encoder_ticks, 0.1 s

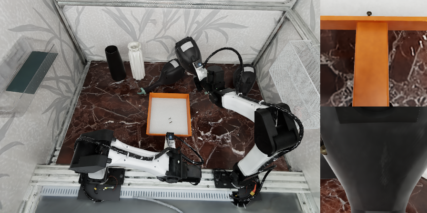R joints 20 98 60 13 6 -20, 481 -148 171, 88 21 -43, 37 -86 35, 44. L joints -92 100 66 -58 -38 -93, 91 7 83, 61 1 -79, 1 -100 -1, 28. Camera -128 41 832, 53 1 -85, 3 -100 0
2274,3167,2731,2196,2120,1825,44,997,3184,2795,1389,1619,987,28

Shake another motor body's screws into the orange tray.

2290,3142,2694,2239,2089,1776,0,997,3184,2795,1389,1619,987,0
